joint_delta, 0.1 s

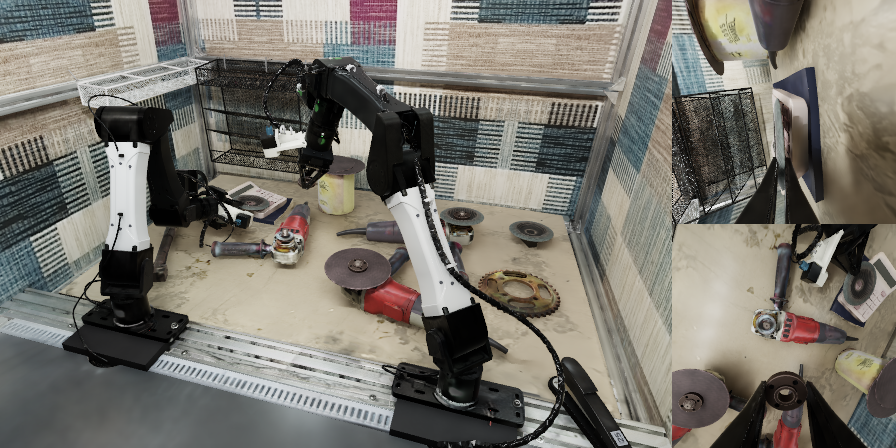R joints 46 130 143 -86 -10 -66, 321 62 215, 7 33 -94, 91 36 19, 39. L joints 12 114 33 62 30 105, 439 309 59, 90 -32 -30, -25 17 -95, 8. Camera -531 -268 600, 84 26 -48, 29 -96 -1

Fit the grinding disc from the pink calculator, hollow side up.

R500500500500500500461 L500453487499497502492
